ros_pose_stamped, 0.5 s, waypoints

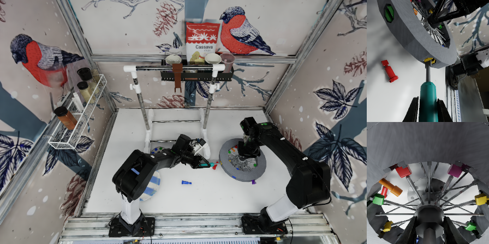R 295 -245 131, 2 0 -100, -18 -98 -1, 32. L 258 -54 110, -18 -91 -37, -67 -17 73, 21. Camera -93 87 894, 63 -2 -77, -1 -100 1
right_pose: {position: {x: 0.2953, y: -0.2445, z: 0.1312}, orientation: {x: -0.996, y: 0.090, z: -0.009, w: 0.002}}
right_gripper: {position: 0.0321}
left_pose: {position: {x: 0.2582, y: -0.0538, z: 0.1105}, orientation: {x: 0.753, y: -0.347, z: 0.133, w: 0.543}}
left_gripper: {position: 0.0208}

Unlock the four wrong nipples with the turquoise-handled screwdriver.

right_pose: {position: {x: 0.2943, y: -0.2440, z: 0.1312}, orientation: {x: -0.996, y: 0.086, z: -0.008, w: 0.004}}
right_gripper: {position: 0.0000}
left_pose: {position: {x: 0.2536, y: -0.0389, z: 0.1147}, orientation: {x: 0.750, y: -0.328, z: 0.106, w: 0.564}}
left_gripper: {position: 0.0000}
